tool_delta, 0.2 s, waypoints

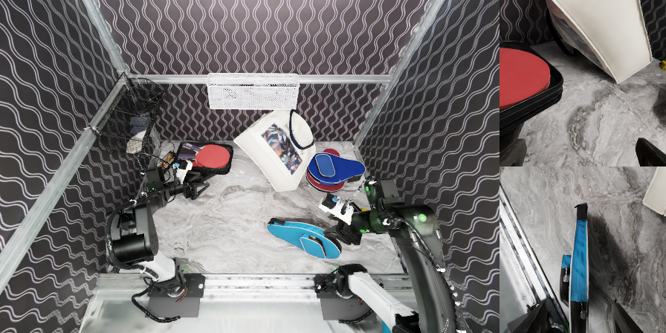R 251 622 255, -50 82 26, 49 2 87, 54. L -204 731 497, 82 27 51, 57 -26 -78, 92. Camera 883, 0 79 62, 100 0 0

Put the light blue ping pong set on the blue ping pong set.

R495500511500500499501 L500500500500500500501
